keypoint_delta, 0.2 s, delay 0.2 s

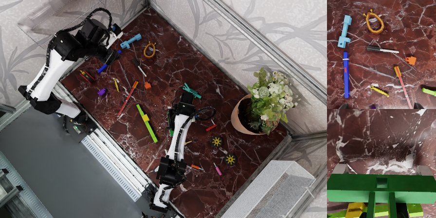R 42 1078 164, -25 97 -4, 16 0 -99, 27. L -214 841 433, 36 86 35, 70 -1 -72, 60. Camera 1166, 0 98 21, 100 0 0

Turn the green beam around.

R494484498509501474509502529 L500500500503500497497500503
